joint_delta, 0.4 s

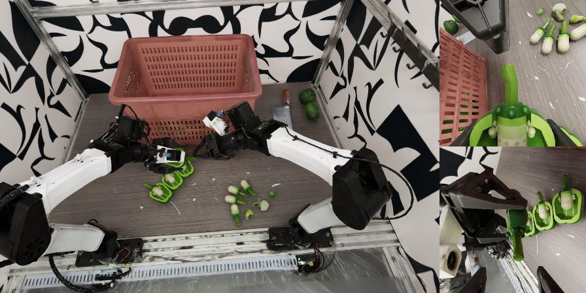R joints 36 78 56 -23 -42 35, 224 -7 206, 3 84 -53, 33 -51 -79, 51. L joints -24 75 46 -20 38 74, 246 69 161, 17 -78 -60, -86 17 -47, 65. Camera -186 -45 841, 57 -3 -82, -7 -100 -2

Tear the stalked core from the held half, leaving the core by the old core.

R527554504546504509501 L500500500500500500497
